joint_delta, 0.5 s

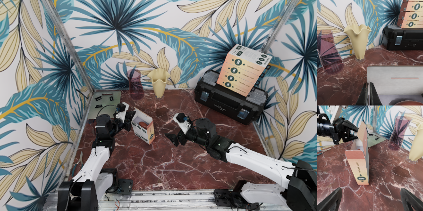R joints 50 73 44 10 -10 -5, 243 30 223, 46 81 -36, 87 -49 -1, 89. L joints 6 53 21 23 37 6, 318 237 212, 85 -51 -16, -51 -86 2, 2. Camera -135 55 883, 61 6 -79, 10 -100 0

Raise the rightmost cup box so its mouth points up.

R500503501522513509501 L502506500508501503498
